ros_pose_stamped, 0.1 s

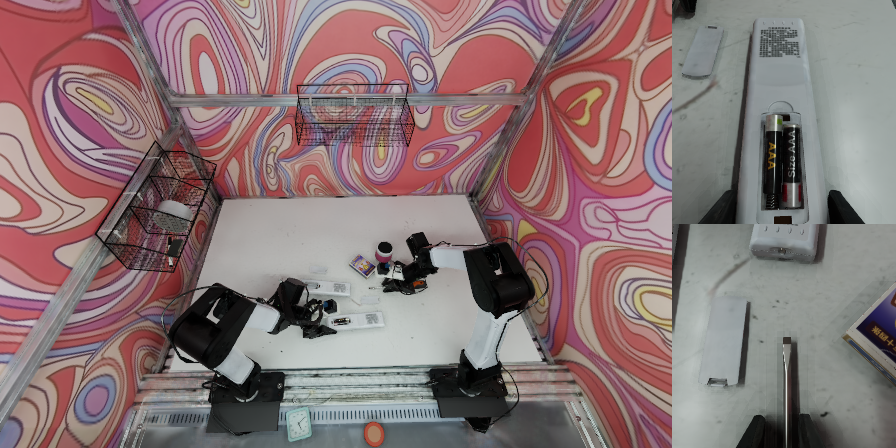R 294 -117 17, -5 66 -75, 100 3 -4, 18. L 174 70 16, 3 -81 -59, -100 -5 2, 50. Camera -141 57 891, 64 -1 -77, -2 -100 -1
right_pose: {position: {x: 0.2941, y: -0.1169, z: 0.0167}, orientation: {x: -0.654, y: -0.668, z: -0.234, w: 0.266}}
right_gripper: {position: 0.0176}
left_pose: {position: {x: 0.1737, y: 0.0703, z: 0.0159}, orientation: {x: 0.650, y: -0.611, z: 0.321, w: 0.319}}
left_gripper: {position: 0.0504}

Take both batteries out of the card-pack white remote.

right_pose: {position: {x: 0.2956, y: -0.1133, z: 0.0531}, orientation: {x: -0.652, y: -0.670, z: -0.240, w: 0.261}}
right_gripper: {position: 0.0182}
left_pose: {position: {x: 0.1736, y: 0.0702, z: 0.0159}, orientation: {x: 0.649, y: -0.611, z: 0.321, w: 0.319}}
left_gripper: {position: 0.0098}
